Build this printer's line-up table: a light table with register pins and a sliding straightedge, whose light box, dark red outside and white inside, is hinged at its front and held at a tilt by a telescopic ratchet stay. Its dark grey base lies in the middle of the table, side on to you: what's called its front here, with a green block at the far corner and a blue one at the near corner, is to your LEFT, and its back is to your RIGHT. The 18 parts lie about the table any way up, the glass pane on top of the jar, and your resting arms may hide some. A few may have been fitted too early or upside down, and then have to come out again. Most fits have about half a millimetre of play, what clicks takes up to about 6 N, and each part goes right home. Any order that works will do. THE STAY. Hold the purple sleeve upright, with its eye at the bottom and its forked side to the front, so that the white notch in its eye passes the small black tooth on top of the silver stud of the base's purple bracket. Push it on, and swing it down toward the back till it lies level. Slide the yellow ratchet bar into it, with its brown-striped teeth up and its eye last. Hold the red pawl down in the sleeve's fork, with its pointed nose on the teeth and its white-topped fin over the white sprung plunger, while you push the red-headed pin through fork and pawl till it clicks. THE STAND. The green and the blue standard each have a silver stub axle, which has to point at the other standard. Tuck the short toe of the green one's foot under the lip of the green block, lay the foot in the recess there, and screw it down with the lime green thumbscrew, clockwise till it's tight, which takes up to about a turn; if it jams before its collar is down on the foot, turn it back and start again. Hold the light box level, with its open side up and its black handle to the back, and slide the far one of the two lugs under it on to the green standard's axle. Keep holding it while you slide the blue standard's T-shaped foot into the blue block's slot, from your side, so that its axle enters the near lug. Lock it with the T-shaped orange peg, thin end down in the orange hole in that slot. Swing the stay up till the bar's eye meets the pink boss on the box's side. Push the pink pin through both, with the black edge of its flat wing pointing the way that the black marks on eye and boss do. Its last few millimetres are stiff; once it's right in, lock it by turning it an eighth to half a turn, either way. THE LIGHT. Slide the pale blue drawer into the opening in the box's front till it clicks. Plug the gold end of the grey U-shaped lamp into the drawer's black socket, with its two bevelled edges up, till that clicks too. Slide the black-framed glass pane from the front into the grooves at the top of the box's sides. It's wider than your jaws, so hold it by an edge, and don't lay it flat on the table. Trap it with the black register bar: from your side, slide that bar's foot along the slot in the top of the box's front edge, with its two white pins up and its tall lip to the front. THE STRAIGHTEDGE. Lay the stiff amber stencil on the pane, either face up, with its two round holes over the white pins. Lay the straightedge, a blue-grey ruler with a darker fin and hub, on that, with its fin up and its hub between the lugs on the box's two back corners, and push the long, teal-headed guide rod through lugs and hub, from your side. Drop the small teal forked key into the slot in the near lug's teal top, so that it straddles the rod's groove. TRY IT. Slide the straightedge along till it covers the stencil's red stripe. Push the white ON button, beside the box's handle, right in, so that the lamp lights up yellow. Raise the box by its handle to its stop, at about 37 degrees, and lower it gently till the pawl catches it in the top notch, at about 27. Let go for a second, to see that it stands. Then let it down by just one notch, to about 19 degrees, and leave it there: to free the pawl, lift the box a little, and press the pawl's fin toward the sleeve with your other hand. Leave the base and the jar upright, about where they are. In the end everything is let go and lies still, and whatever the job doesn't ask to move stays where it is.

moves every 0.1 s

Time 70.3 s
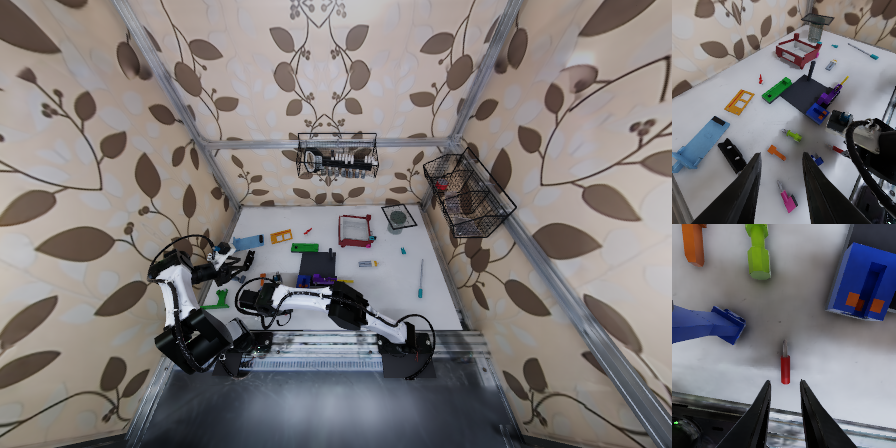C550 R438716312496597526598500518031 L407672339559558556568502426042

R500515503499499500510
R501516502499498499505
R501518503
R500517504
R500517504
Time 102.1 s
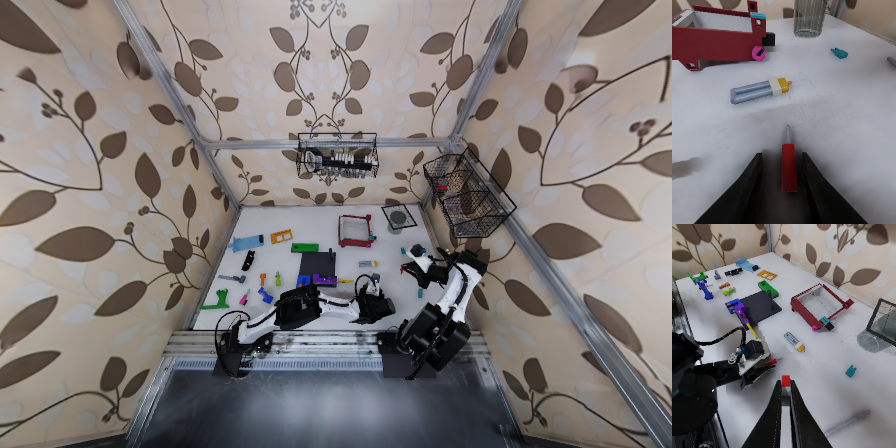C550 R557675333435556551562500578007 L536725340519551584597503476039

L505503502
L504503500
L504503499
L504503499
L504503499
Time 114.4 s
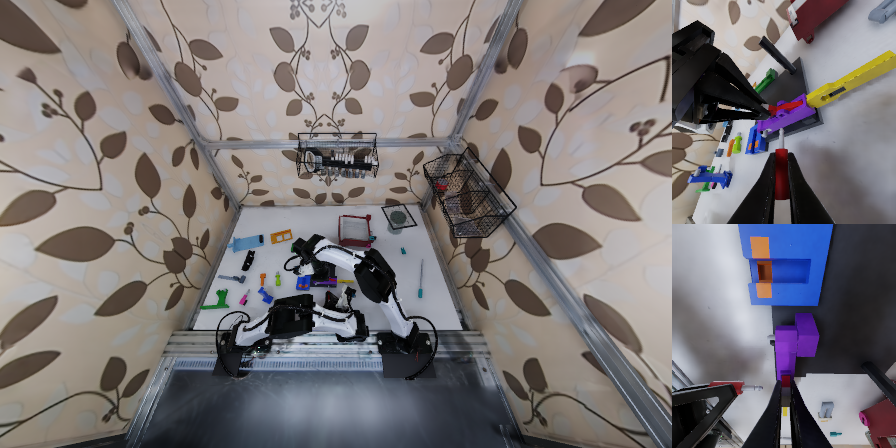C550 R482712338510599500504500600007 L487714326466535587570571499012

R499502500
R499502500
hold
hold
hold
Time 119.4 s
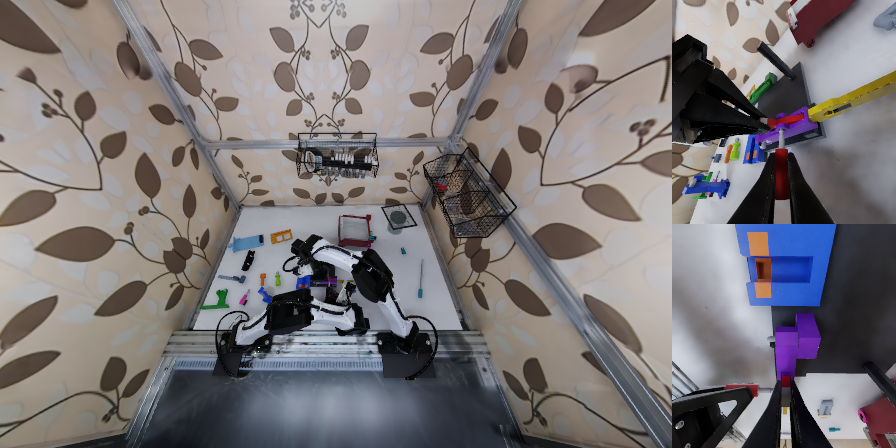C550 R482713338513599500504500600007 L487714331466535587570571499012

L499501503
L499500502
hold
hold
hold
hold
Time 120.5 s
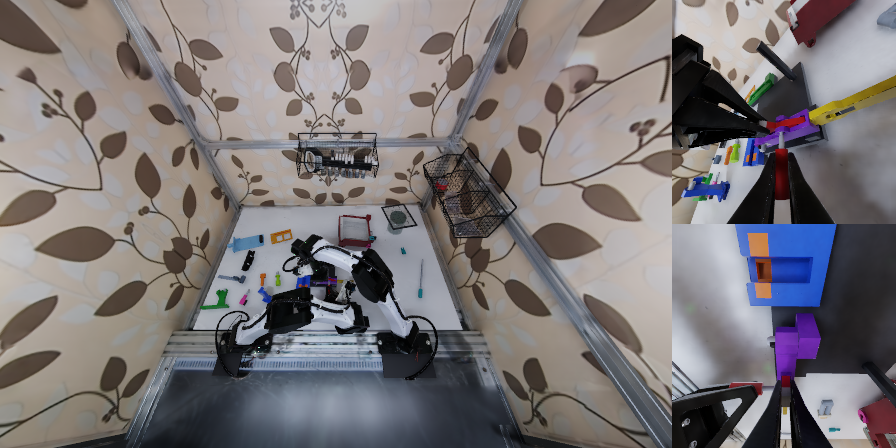C550 R482713338513599500504500600007 L487714332466535587570572499012

L497501502501498507490
L497502503501497500490
L497502502500498492490
L497502502497499486490
L497501502498499494490
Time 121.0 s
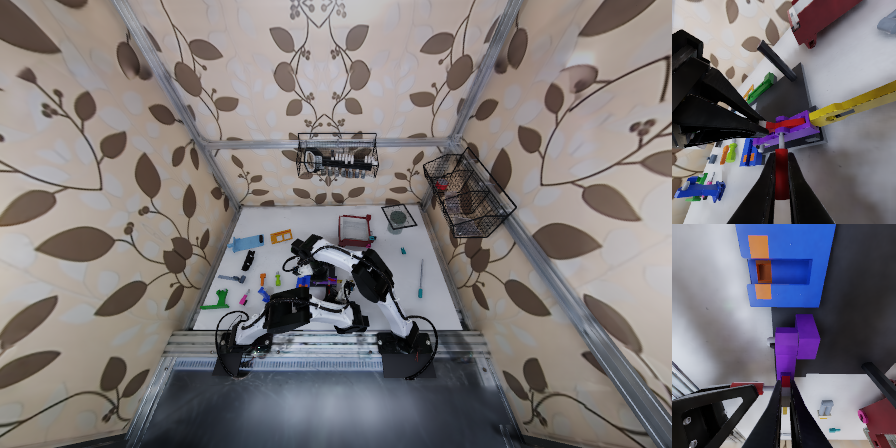C550 R482712338513599500504500600007 L487714332468537587574567499012

L497501502498499505490
L497502502500500510490
L497502502500500510490
L497502502501500509490
L497502502501500509490
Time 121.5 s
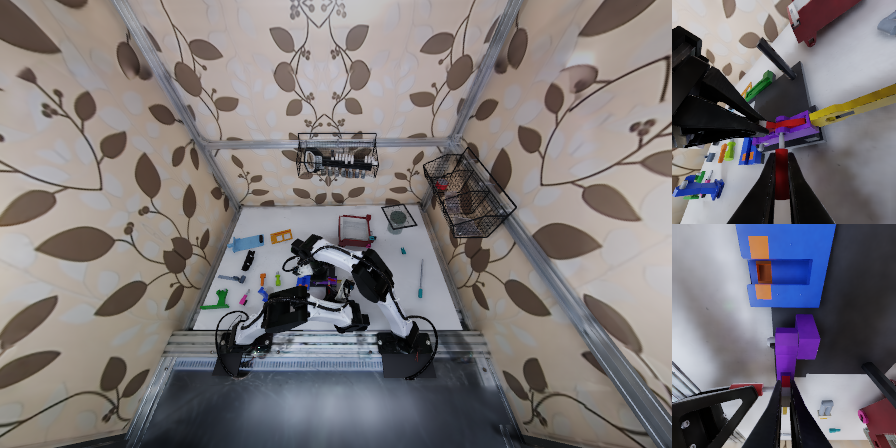C550 R482712338513599500504500600007 L487714332467538586574567498012

L497502502501501508490
L497502502501501507490
L497502502501500506490
L497502502501500505490
L497501502501500504490
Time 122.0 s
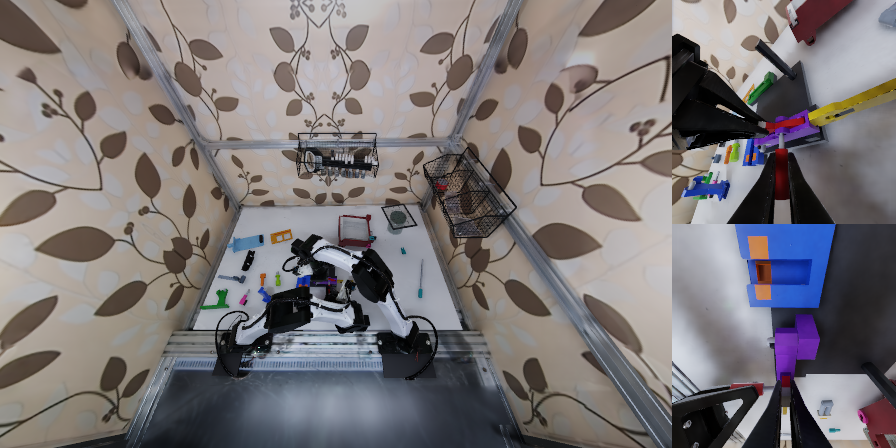C550 R482712338513599500504500600007 L487714332465536587570571498012

L497501501
L499500503501500500490
L501498505502501499490
L501498505
L501498508
L501498511
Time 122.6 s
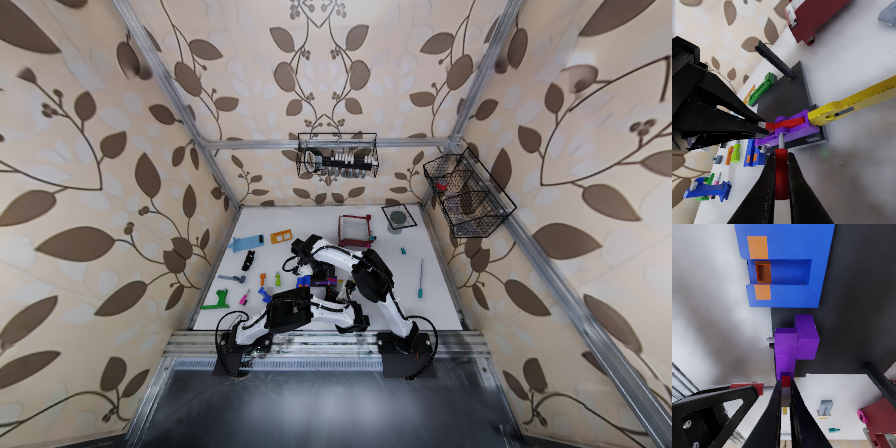C550 R482712338513599500504500600007 L487714332465535587569573498012

L501498512
L502497514503500497490
L502496517504499496490
L502496517504499495490
L502495520505499494490
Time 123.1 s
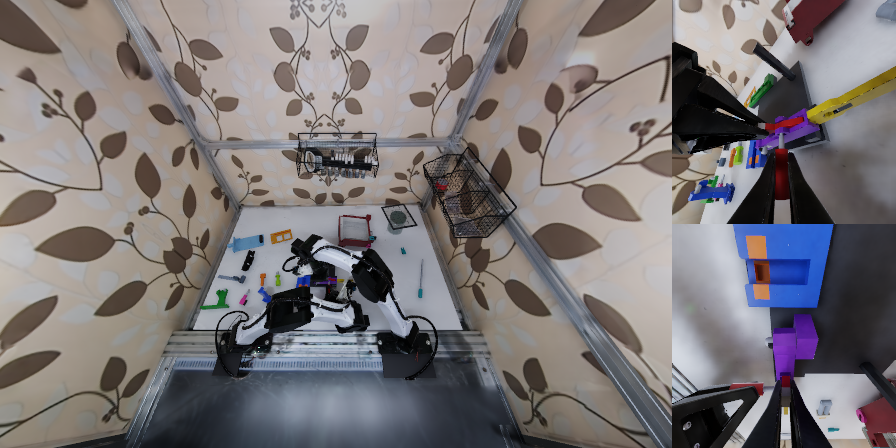C550 R482712339513599500503499600007 L487714332466535587566575496012

L502495523505499493490
L503494523506499493490
L500500500500500500490
L500500500500500500490
hold
hold
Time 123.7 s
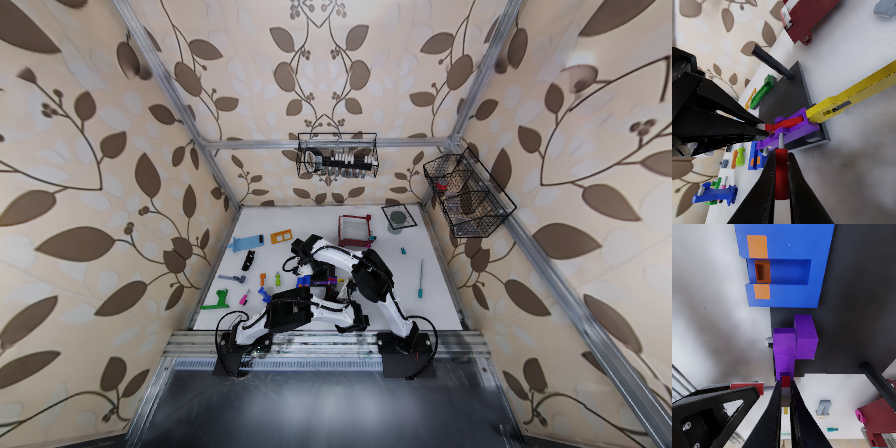C550 R482712339513599500503499600007 L487714333466534587564577495012

R501500499500501500527
R502500500500500499527
R503500500500500499520
R507498502
R508497503502500497500
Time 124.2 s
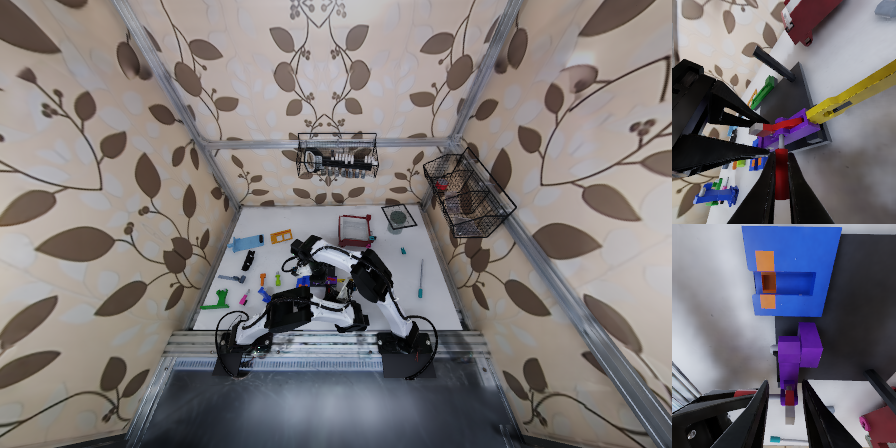C550 R480713338510599498503501600034 L487714333466534588564577495012

R509496504502500497500
R509496504502500497500
R509496504502500497500
R508497503502500497500
R508497502501500497500
R506497501
R504496501
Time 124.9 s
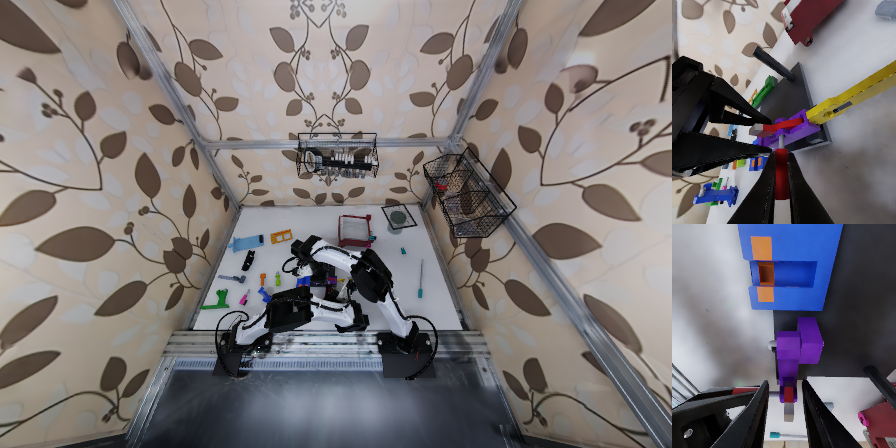C550 R481713338513599499503500600034 L487714333466534588564577495012

R501497500
R500497500
R499497501
R499497501
R498497501
R498497500
R498497501
R498497501
R498497501
R498497501
R498497501
R498497501
R499498501
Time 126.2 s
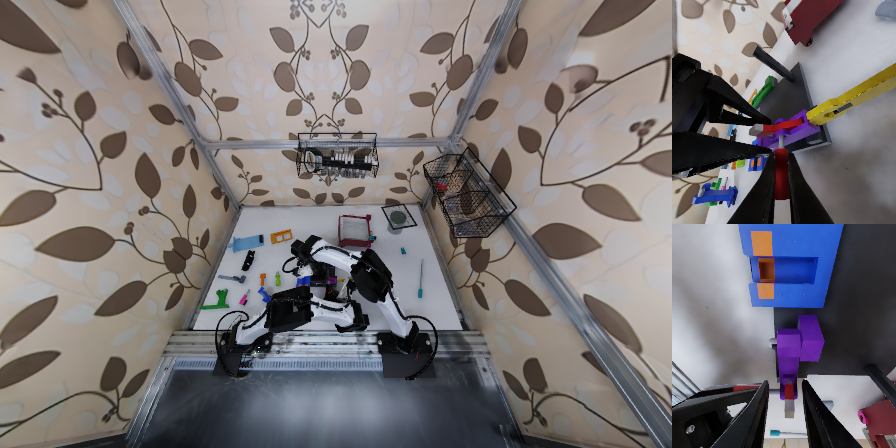C550 R482713338514599499503500600034 L487714333466534588564577496012

hold
hold
L500500502501499496490
L501500504503498492490
L501499507503498492490
L501498509503498493490
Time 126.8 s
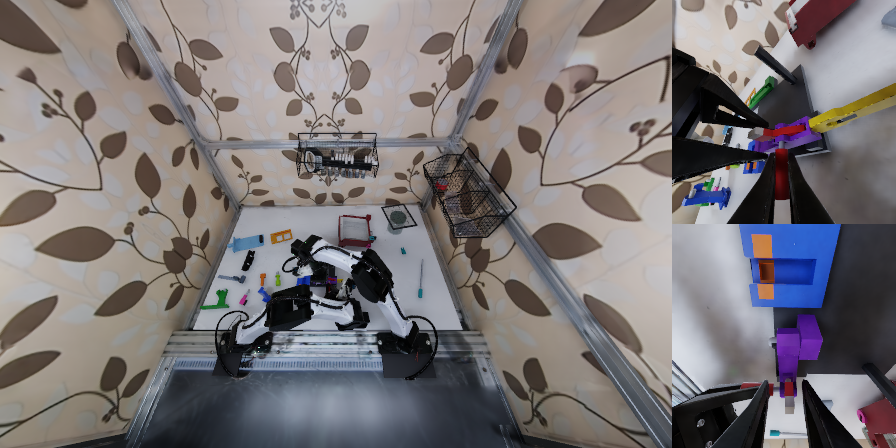C550 R482713338513599500503500600034 L487714335466534588569573499012

L501497507503500496490
L500496506502500498490
L500496504
L500495506502501499490
L501494508503501499490
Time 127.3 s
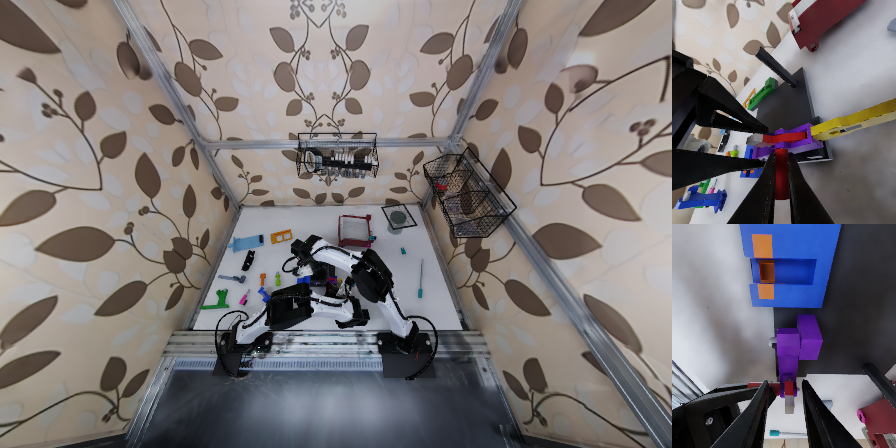C550 R482713338513599500503500600034 L487714337466534588570571500012

L501494509503501499490
L501494509503501499490
L501494509503501498490
L501494508503501498490
L501494509504500497490
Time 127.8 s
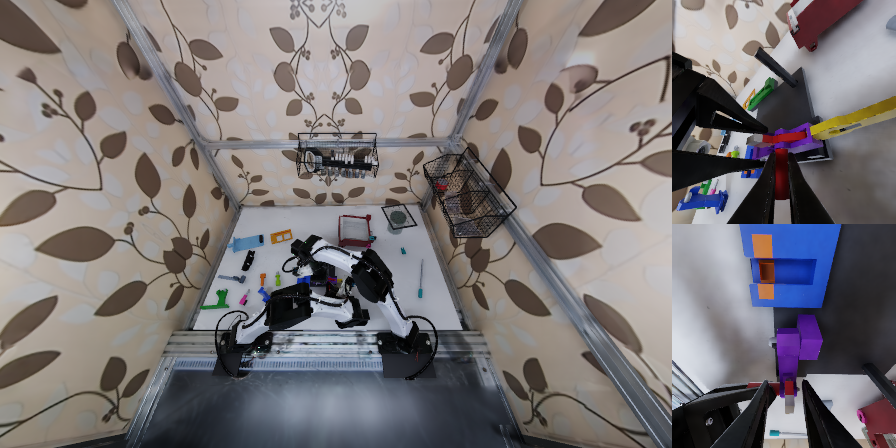C550 R482713338513599500503500600034 L487714337466534588569572499012

L501494509504500498490
L501494509504500498490
L501494509504500498490
L501494509504500497490
L500497504502500499528
R501500500 L499500500500499500528
L499500500500500500521
R505503497498500497500 L499498497
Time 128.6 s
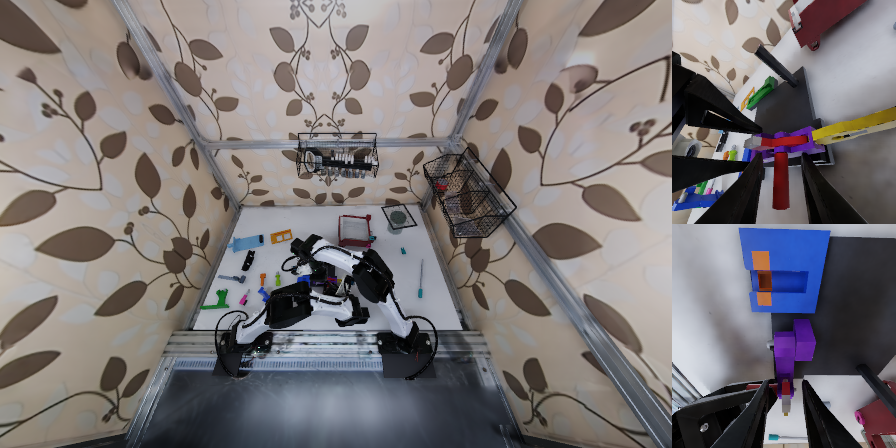C550 R480712338510599501503499600034 L487715338465535587571570501039

R504491497498500497500 L500498497
R503479497498500498500 L500498497
R513465492495502507500 L500498497
R522457488492505517500 L500498497
R534452482490507527500 L500498497
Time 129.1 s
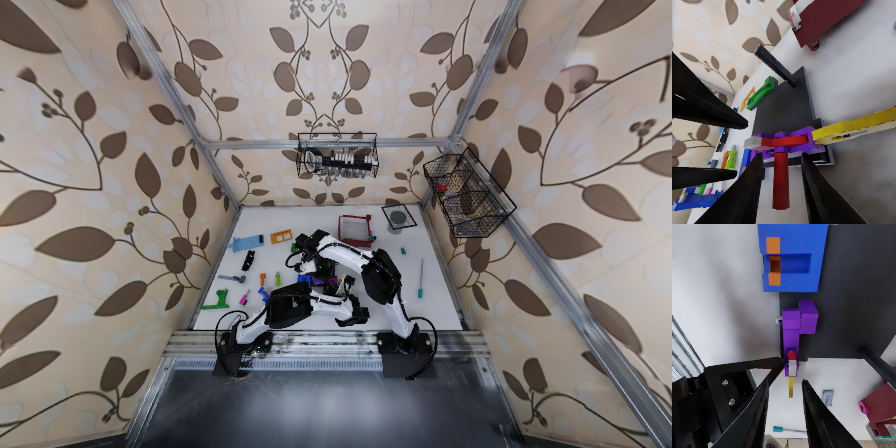C550 R487702336505600496506504600034 L487715338465535587571571500039

R533449481491507535500 L500498497
R528452481495504540500 L500498497
R523455481498502543500 L501498498
R525459484502502542500 L505492488500500500500
R529460487505502541500 L509487478500499498500
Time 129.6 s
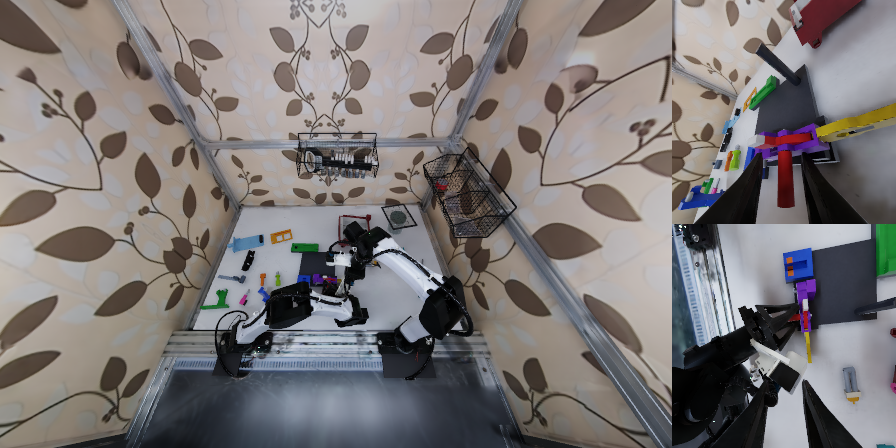C550 R508684328461592495516512598034 L486713337465534587569572500039

R531467494507503535500 L511475479496490485500
R532473498506504530500 L508469484492481473500
R532483502505505523500 L499465495488472465500
R534490502503506519500 L494457501486467459500
R535493502504507516500 L479452503482463459500
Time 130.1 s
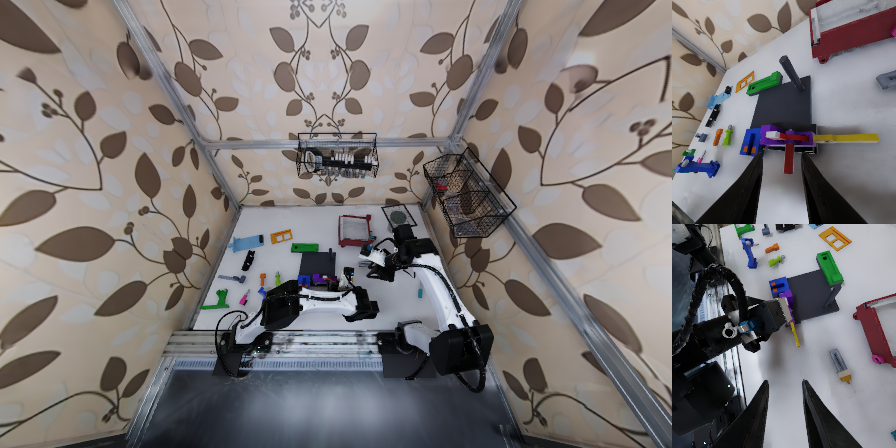C550 R527677329438577512530509595034 L491700334461553576588545513039

R535493502505508514500 L467453500478462462500
R534493502507509514500 L443469495474470478500
R534493502508510513500 L427483490470478492500
R535494503509511513500 L415497485466488504500
R535493505511512512500 L413502484464495508500
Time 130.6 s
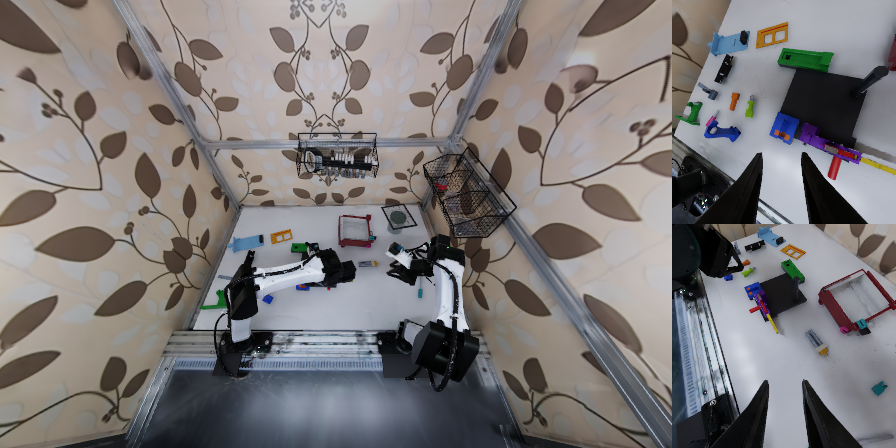C550 R546677331435569533550505587034 L465689337454578542588533534039

R536493506513513512500 L414503484463499507500
R536493507514514511500 L415500485463502505500
R521494507510508510500 L418498485464505501500
R506494505507502508500 L421498485464507498500
R495494505505498507500 L427498485466508495500
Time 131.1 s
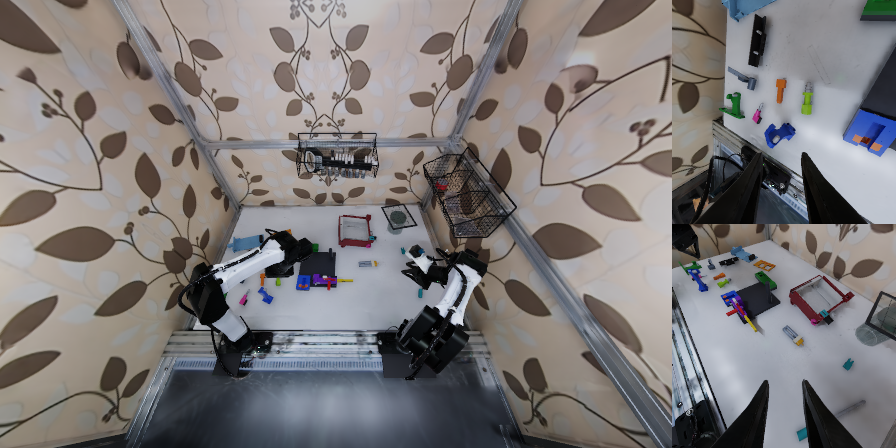C550 R558676332439561551563498578034 L429689336449586507585548522039

R495495504503499507500 L434498487468509492500
R496496503501500506500 L440498487471510489500
R496497503501500506500 L445498488474511487500
R497497503500500505500 L449498488477512485500
R498498502500500504500 L451498490480512484500
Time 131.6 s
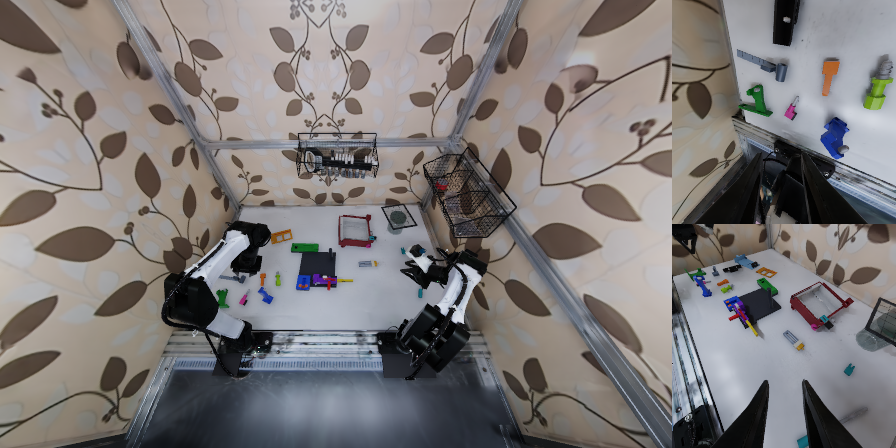C550 R557675333436557551562500578034 L401688334458589481590544507039

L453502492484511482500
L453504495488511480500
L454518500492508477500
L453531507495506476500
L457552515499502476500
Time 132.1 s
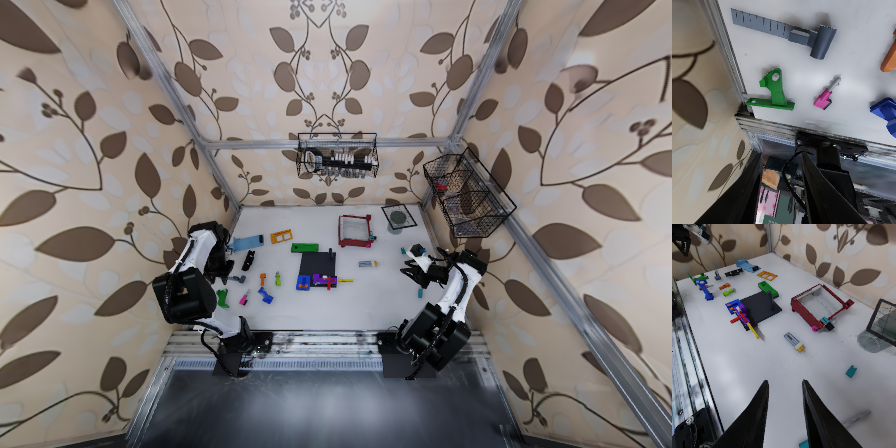C550 R557675333435556551562501578034 L377693327479590463597523501039

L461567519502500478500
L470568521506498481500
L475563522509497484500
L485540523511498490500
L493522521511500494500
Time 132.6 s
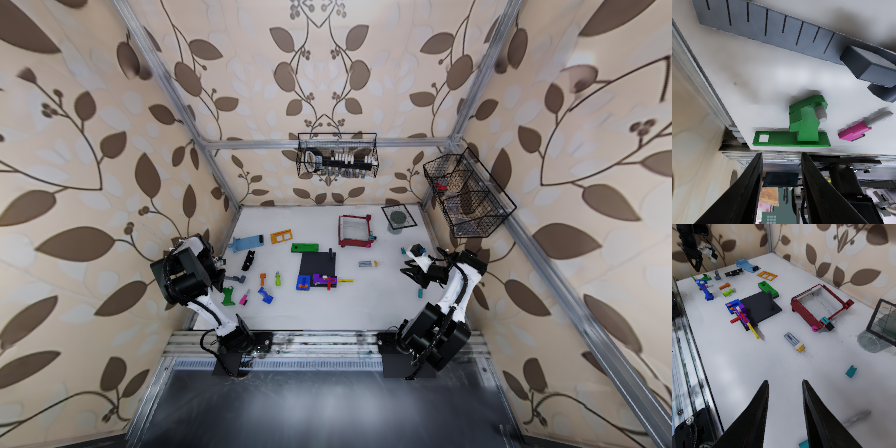C550 R557675333435556551562501578034 L365714328499591459600504506039

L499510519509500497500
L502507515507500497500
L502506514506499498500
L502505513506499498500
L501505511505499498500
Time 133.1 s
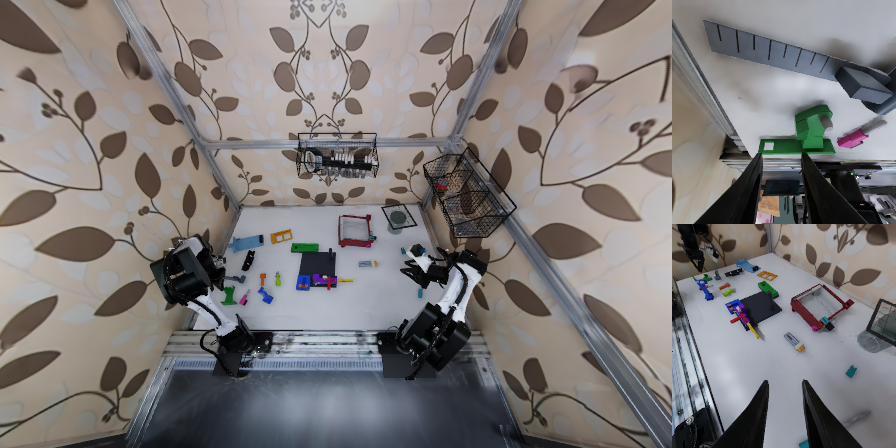C550 R557675333435556551562501578034 L365715331500593463600503506039

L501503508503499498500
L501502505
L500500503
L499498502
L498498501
